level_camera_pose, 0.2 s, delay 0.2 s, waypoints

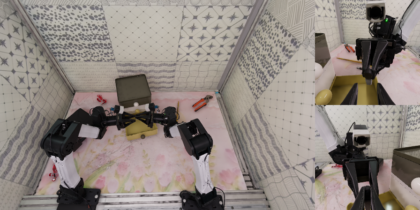R -103 725 472, -100 -8 6, 5 5 100, 11. L -131 744 470, 99 2 15, 15 -4 -99, 31. Camera 908, 1 79 61, 100 -1 0
R474681368400492506505505600011 L467686368599502515515496401031

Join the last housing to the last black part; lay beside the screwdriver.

R490683369407511536537539584000 L456674375583527548554474420032
